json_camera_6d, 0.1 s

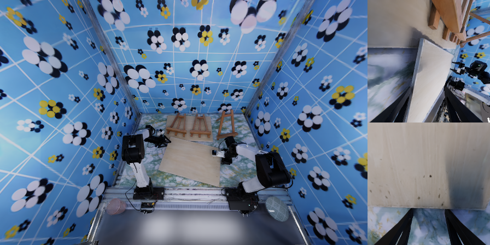R 306 293 901, -18 59 79, 21 -76 61, 60. L -134 175 944, 80 34 49, 59 -57 -57, 61. Camera 905, -3 -64 -77
{"right": {"position": [0.306, 0.293, 0.901], "rotation": [-0.960, -0.279, -0.015, 0.211, -0.761, 0.613], "gripper": 0.060}, "left": {"position": [-0.134, 0.175, 0.944], "rotation": [-0.090, -0.749, 0.657, 0.592, -0.570, -0.569], "gripper": 0.061}}

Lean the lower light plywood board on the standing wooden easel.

{"right": {"position": [0.290, 0.292, 0.902], "rotation": [-0.957, -0.278, -0.082, 0.169, -0.765, 0.622], "gripper": 0.060}, "left": {"position": [-0.117, 0.183, 0.942], "rotation": [-0.055, -0.729, 0.682, 0.463, -0.623, -0.630], "gripper": 0.060}}
